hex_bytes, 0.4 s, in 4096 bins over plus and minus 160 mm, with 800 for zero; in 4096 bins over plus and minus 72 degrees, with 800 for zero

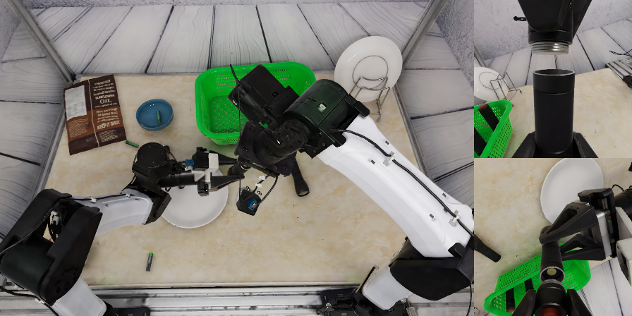R 25 522 288, -29 92 25, -90 -35 26, 26. L -4 606 310, 100 -1 6, 6 26 -96, 27. Camera 800, -1 87 49, 100 1 0

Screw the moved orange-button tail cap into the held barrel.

81B80C8D38548197FDFFF800800800800800800FFF
